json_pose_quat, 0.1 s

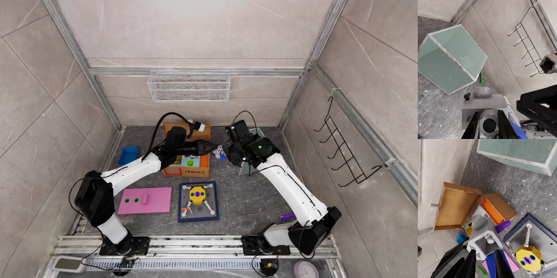R 309 -138 313, 60 21 -77, -63 -46 -62, 21. L 341 -76 288, 27 -92 -27, -50 -38 78, 20. Camera -131 -48 905, 65 -1 -76, 0 -100 1
{"right": {"position": [0.309, -0.138, 0.313], "rotation": [0.251, -0.824, 0.455, -0.228], "gripper": 0.021}, "left": {"position": [0.341, -0.076, 0.288], "rotation": [0.541, 0.786, -0.138, 0.265], "gripper": 0.020}}

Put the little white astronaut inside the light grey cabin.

{"right": {"position": [0.297, -0.138, 0.321], "rotation": [0.251, -0.899, 0.276, -0.230], "gripper": 0.020}, "left": {"rotation": [0.541, 0.787, -0.137, 0.265], "gripper": 0.000}}
